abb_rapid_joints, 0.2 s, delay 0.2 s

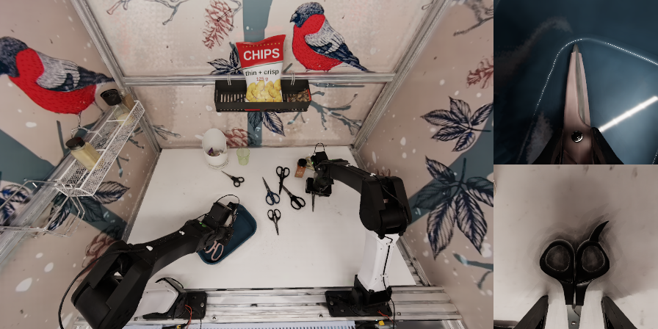R joints 9 120 86 -48 3 20, 421 -256 14, 13 -3 -99, -23 -97 0, 48. L joints -33 79 32 -17 -2 -2, 246 154 22, 39 -19 -90, -50 -86 -4, 25. Camera -51 62 796, 64 0 -77, -1 -100 -1
T_ROB_R: MoveAbsJ [8.5,120.5,86.3,-47.7,3.2,19.7], vmax, fine, tool0;
T_ROB_R: g_MoveTo 47.9;
T_ROB_L: MoveAbsJ [-32.7,79.5,32.4,-16.8,-2.0,-1.8], vmax, fine, tool0;
T_ROB_L: g_MoveTo 25.3;

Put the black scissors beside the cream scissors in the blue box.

T_ROB_R: MoveAbsJ [8.5,120.4,86.2,-47.6,3.2,19.7], vmax, fine, tool0;
T_ROB_R: g_MoveTo 43.2;
T_ROB_L: MoveAbsJ [-32.6,79.7,32.6,-17.8,-2.3,-1.8], vmax, fine, tool0;
T_ROB_L: g_MoveTo 0.0;
